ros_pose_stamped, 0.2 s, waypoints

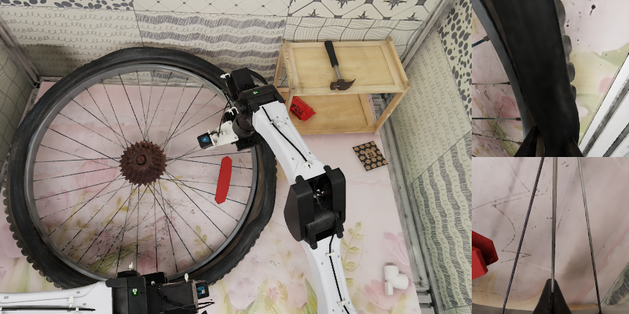R 482 -76 100, 20 19 -96, 88 39 26, 3. L 91 85 61, 24 -1 -97, -95 -20 -23, 27. Camera 5 -56 881, 48 -3 -88, 2 -100 4
right_pose: {position: {x: 0.4821, y: -0.0761, z: 0.1002}, orientation: {x: 0.533, y: 0.835, z: 0.135, w: 0.032}}
right_gripper: {position: 0.0027}
left_pose: {position: {x: 0.0908, y: 0.0849, z: 0.0611}, orientation: {x: -0.770, y: 0.626, z: -0.098, w: 0.072}}
left_gripper: {position: 0.0274}

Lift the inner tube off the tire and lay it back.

right_gripper: {position: 0.0000}
left_pose: {position: {x: 0.0826, y: 0.0969, z: 0.0743}, orientation: {x: -0.769, y: 0.630, z: -0.078, w: 0.083}}
left_gripper: {position: 0.0226}
